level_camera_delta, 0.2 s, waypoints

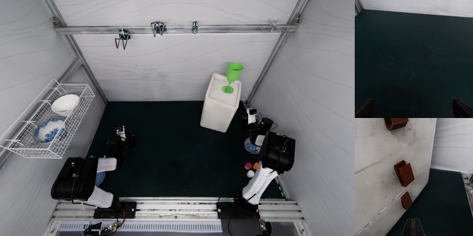R 421 748 587, -26 27 93, 97 3 26, 0. L -331 781 467, -7 44 89, 99 -4 9, 89. Camera 851, -1 79 62, 100 1 0

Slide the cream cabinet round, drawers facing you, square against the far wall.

R510493565511489501500
